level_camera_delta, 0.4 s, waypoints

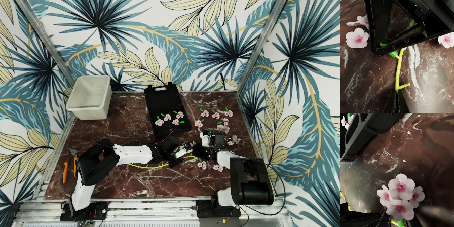R 131 856 383, -59 70 41, 76 65 0, 20. L 67 866 343, 59 78 20, 33 -1 -95, 5. Camera 880, 1 80 60, 100 -1 0

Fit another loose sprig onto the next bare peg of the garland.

R513486489501501498501 L490527493496501506495
